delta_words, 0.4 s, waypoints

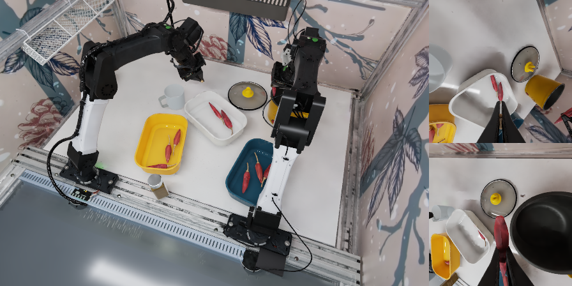R 217 654 697, -28 87 40, 94 33 -6, 11. L -50 690 765, 41 90 16, 86 -44 27, 4. Camera 842, 0 83 56, 100 0 0

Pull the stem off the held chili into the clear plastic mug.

R right 65 down 20 away 13 tipaway 2 cw 1 tipright 11 close 2 L left 117 down 36 away 10 tipnear 6 ccw 18 tipleft 28 close 3
